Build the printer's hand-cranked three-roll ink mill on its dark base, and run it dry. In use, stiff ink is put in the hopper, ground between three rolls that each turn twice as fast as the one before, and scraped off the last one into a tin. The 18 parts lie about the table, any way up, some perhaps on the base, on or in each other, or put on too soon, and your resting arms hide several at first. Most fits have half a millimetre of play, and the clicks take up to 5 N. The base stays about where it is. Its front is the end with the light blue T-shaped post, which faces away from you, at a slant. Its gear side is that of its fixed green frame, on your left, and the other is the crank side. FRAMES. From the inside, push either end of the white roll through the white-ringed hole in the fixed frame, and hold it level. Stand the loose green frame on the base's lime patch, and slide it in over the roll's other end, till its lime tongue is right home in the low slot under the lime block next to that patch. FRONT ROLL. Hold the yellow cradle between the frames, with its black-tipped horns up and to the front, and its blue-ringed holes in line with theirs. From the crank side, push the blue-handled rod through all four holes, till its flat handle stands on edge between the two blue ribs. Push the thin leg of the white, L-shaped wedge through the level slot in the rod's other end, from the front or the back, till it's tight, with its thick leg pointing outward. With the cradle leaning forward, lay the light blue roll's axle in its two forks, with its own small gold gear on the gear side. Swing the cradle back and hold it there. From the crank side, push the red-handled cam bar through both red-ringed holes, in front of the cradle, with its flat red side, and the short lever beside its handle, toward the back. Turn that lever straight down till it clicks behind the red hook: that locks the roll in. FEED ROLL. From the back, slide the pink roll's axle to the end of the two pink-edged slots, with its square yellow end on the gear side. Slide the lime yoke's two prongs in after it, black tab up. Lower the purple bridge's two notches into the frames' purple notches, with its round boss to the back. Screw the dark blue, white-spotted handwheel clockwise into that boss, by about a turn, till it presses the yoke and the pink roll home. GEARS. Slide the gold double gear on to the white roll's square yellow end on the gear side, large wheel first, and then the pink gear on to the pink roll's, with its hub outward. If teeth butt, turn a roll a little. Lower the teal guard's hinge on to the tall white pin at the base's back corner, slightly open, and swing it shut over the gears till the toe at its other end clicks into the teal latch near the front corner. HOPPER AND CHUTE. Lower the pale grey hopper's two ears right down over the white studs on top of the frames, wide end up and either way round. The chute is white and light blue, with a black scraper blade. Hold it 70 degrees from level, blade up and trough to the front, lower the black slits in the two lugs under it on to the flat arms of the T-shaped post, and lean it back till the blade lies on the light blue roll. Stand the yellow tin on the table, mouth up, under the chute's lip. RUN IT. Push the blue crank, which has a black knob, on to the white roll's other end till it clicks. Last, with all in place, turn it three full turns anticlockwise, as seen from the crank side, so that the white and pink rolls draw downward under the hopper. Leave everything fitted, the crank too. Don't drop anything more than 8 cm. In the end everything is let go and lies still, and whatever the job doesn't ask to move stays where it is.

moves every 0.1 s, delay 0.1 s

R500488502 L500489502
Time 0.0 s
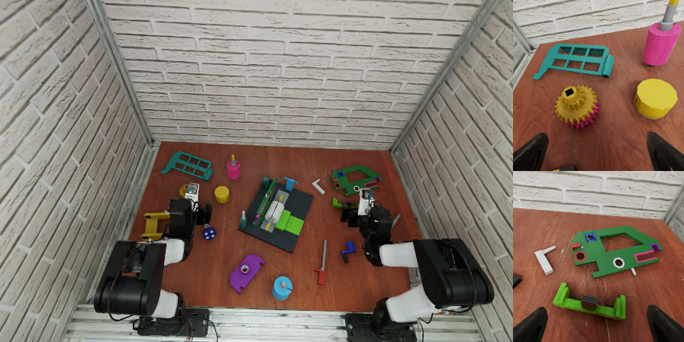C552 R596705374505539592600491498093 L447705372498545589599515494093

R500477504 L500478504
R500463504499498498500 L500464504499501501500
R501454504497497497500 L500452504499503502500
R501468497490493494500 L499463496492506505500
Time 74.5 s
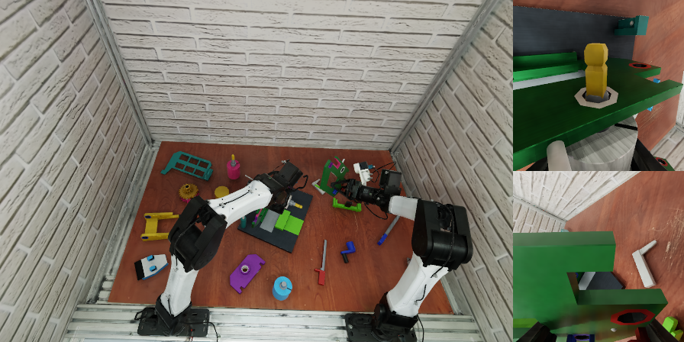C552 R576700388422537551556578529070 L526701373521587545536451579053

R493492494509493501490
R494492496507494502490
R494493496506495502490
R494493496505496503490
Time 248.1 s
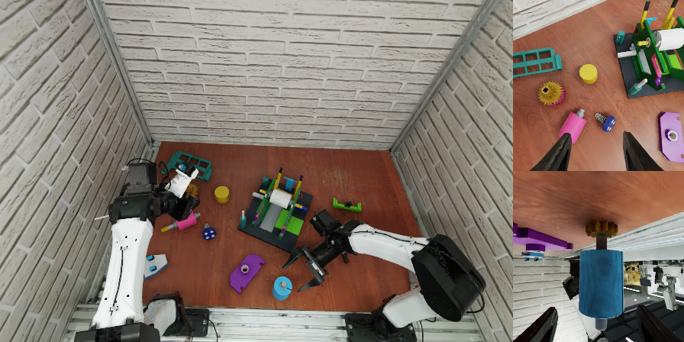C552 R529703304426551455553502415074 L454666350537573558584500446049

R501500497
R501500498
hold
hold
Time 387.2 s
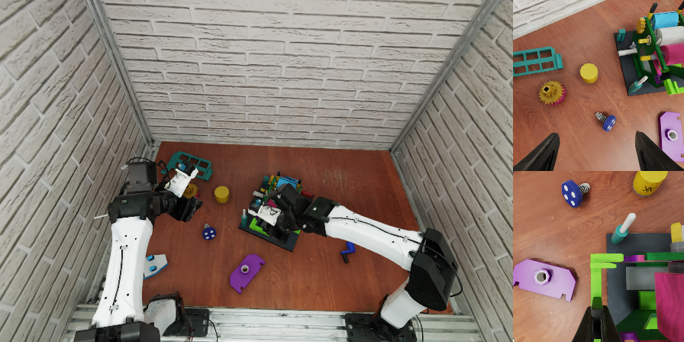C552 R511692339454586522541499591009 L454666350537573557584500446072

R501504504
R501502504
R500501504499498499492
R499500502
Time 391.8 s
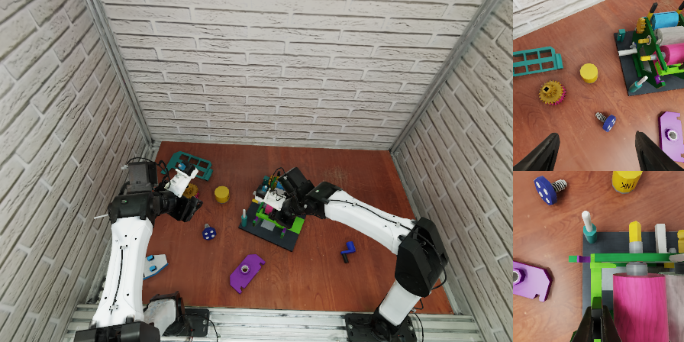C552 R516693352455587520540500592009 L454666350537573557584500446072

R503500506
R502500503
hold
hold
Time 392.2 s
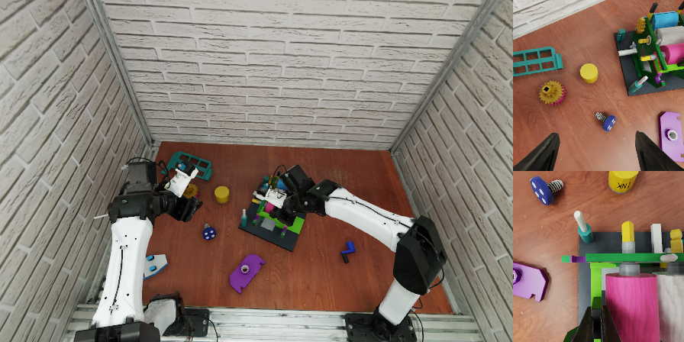C552 R516693353455587520540500592009 L454666350537573557584500446072

hold
R501500500501500499514 L512506502499500499500
R500500500501500499507 L523513504498500498500
R506489498501500499505 L532505504493497493480
R511478493 L532492504488492488480
R517462492500501501500 L528477505484488486489
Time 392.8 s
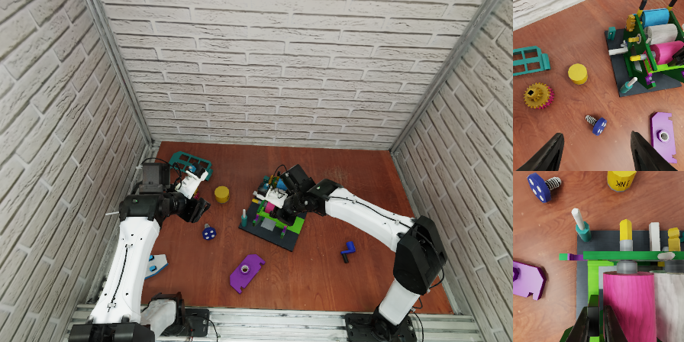C552 R517693354456588520540499592016 L462668350540575553583495444058

R521448491 L526468502482487485500
R529448498502503506500 L522472496481487486500
R535455504502505508500 L519480490479488488500
R538470503500505508500 L517486487479490489500
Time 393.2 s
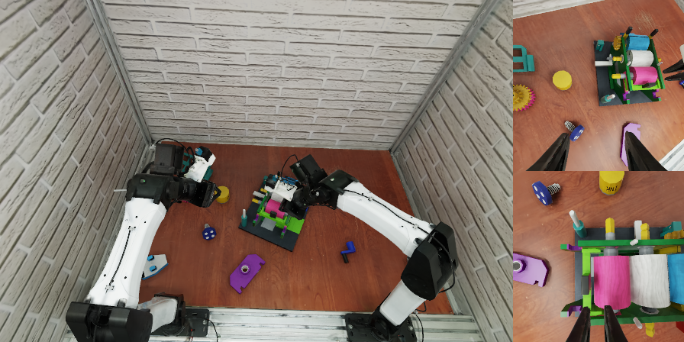C552 R525682355456587523543498590016 L470658353545576547586478453053

R536481499498504508500 L517491486479491491500
R535487497498503509500 L518493485479492492500
R535489495498503510500 L518495485480492492500
R535487494500504511500 L518499485480492493500
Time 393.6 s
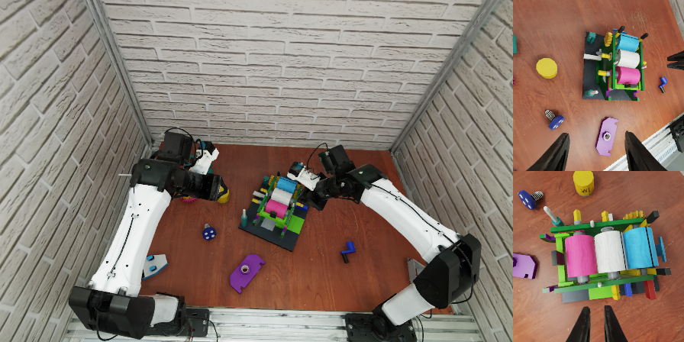C552 R539675360453584529552499586016 L476654351547580537587465465053

R534486494502503511500 L518503484479492495500
R532486493503503511500 L519505485479493496500
R532486494504503512500 L518510485479493498500
R531487493505503512500 L517514484479492499500
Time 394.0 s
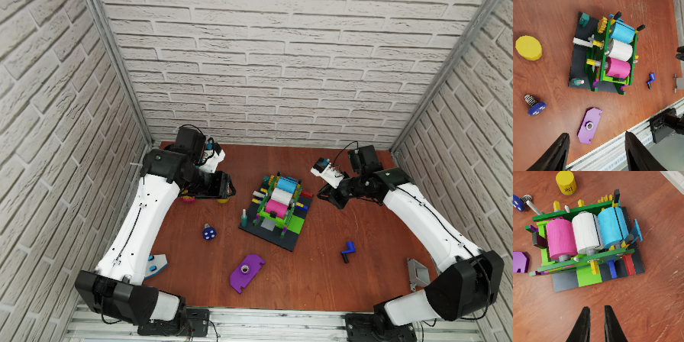C552 R554673361451580534559502581016 L481655348549583526587456477053

R531487492506503512500 L516517483480492501500
R530486491508503512500 L514521483481492503500
R530486489509504512500 L513525483481493505500
R529486489509504512500 L511529483481493507500
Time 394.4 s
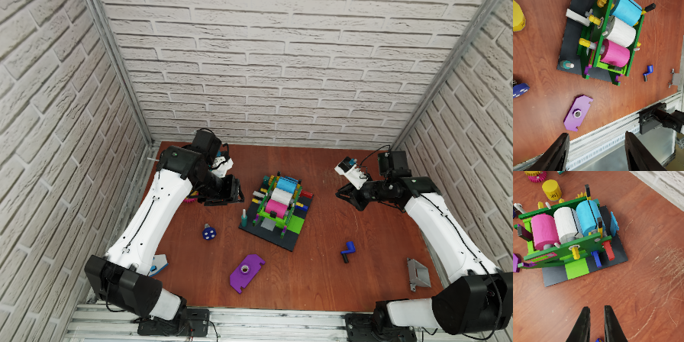C552 R569671361449574543567503574016 L487660343547587513588454488053

R528486487511504511500 L509538479481493510500
R528487486512503511500 L507543477481494512500
R526488484512503510500 L506543477482494512500
R520488485511502509500 L504543479485494513500
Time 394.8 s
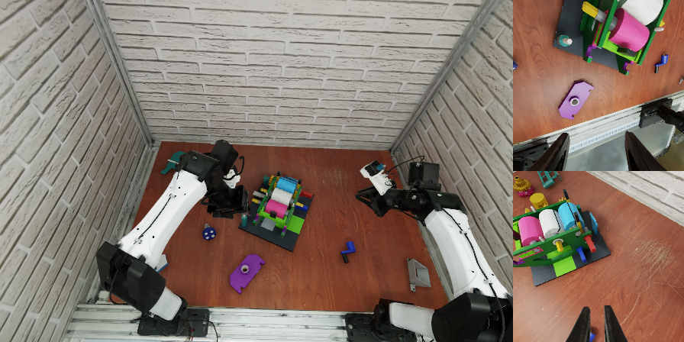C552 R583668358450566555575502566016 L492670337540592499592460498053

R513490486511500508500 L502544478486495514500
R509491486510500507500 L501544476487495515500
R502494489508498506500 L499532484491496511500
R494494492506497505500 L497532484492496512500
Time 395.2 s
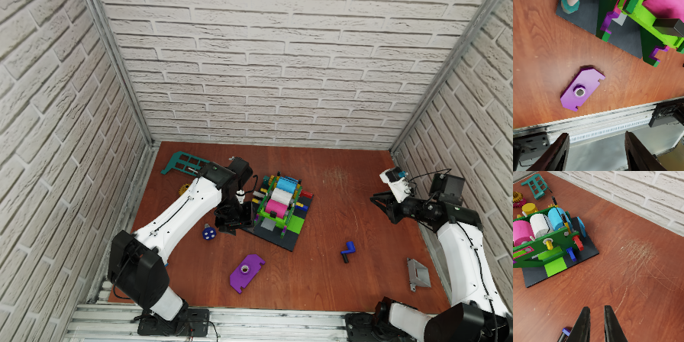C552 R592666355451559564579500561016 L494682330529595487596472504053

R489495495504495504500 L496534482492496513500
R489497495503496504500 L496541476490497515500
R490497495503496504500 L495533479492497513500
R490497496502497504500 L494532483494496512500
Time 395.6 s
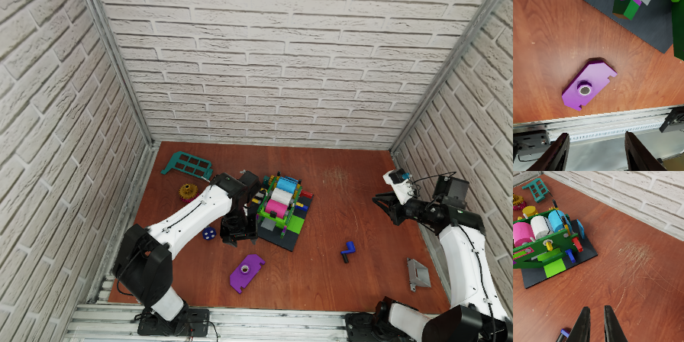C552 R593666354450557565579499561016 L495692324520596481598481506053

R492497496502497503500 L494531485495496512500
R495497498 L494534484495497512500
R497499499 L494532485495498512500
L494523489496497509500
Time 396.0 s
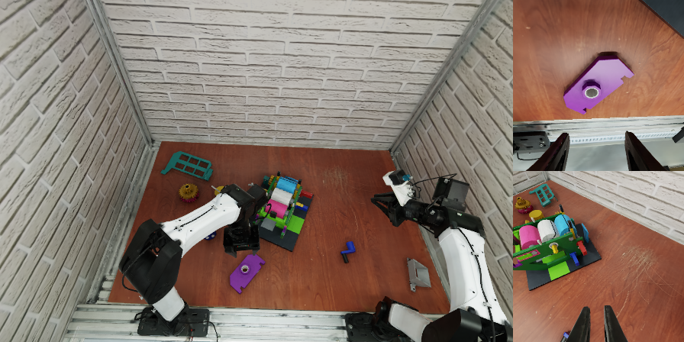C552 R591665354447554565577499563016 L495701320511597477599490508053

L495519494497497507500
L495517496498498506500
L495517496498498505500
L495516495498499505500
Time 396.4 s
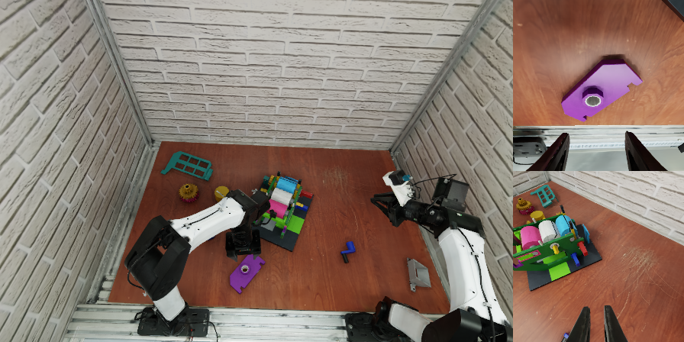C552 R591665354447554565577499564016 L495705319509597476599493509053

L495515495497499505500
L495514495497499505500
L495515494497499505500
L494514493497499505500
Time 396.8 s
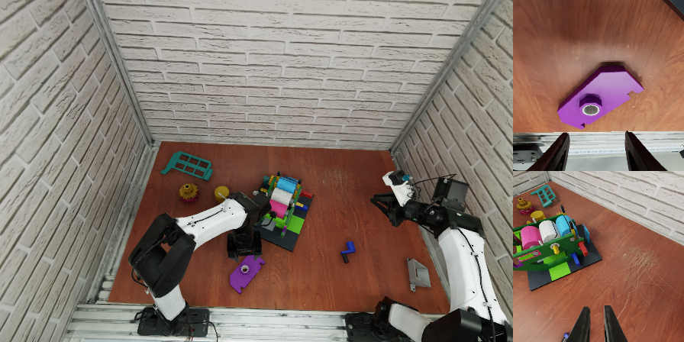C552 R591665354447554565577499564016 L496709320509597476599493509053

L494510493497499505500
L493508493497499505500
L493506493497499505500
L492505493497499505500
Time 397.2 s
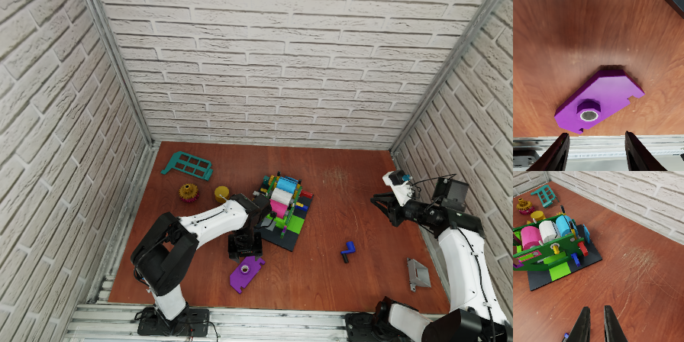C552 R590665354447554565577499564016 L497711320509597477599493509053

L491505492497499506500
L491505492497499506500
L492504492497499505500
L493503494497499504500
